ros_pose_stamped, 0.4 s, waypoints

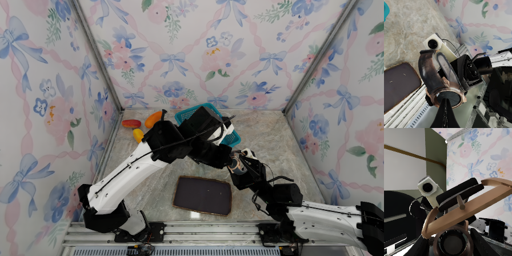R 143 -44 377, 37 71 60, -1 64 -77, 50. L 137 -20 392, 7 -74 -66, -56 -58 59, 0. Camera -125 106 871, 63 -2 -77, 0 -100 2
right_pose: {position: {x: 0.1428, y: -0.0442, z: 0.3773}, orientation: {x: -0.416, y: 0.171, z: -0.075, w: 0.890}}
right_gripper: {position: 0.0502}
left_pose: {position: {x: 0.1368, y: -0.0199, z: 0.3922}, orientation: {x: 0.876, y: -0.255, z: 0.150, w: 0.382}}
left_gripper: {position: 0.0000}

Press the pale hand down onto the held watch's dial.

right_gripper: {position: 0.0447}
left_pose: {position: {x: 0.1369, y: -0.0231, z: 0.3915}, orientation: {x: 0.874, y: -0.252, z: 0.157, w: 0.384}}
